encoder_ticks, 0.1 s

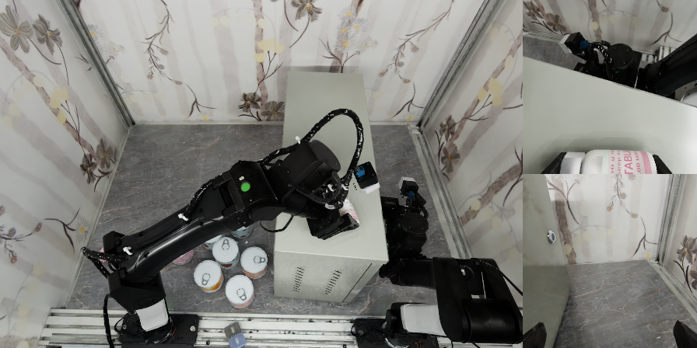R joints -1 79 10 67 7 2, 355 -327 164, 99 -12 -8, -12 -99 -3, 94. L joints -66 102 123 -62 10 7, 169 -131 373, 16 -73 -66, -98 -22 0, 58. Camera -118 14 926, 56 3 -83, 3 -100 -2
2038,2951,2156,2809,2124,2066,94,1299,3205,3444,1340,2156,2123,58

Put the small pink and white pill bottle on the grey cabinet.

2038,2951,2156,2809,2124,2066,94,1299,3196,3428,1332,2142,2113,47
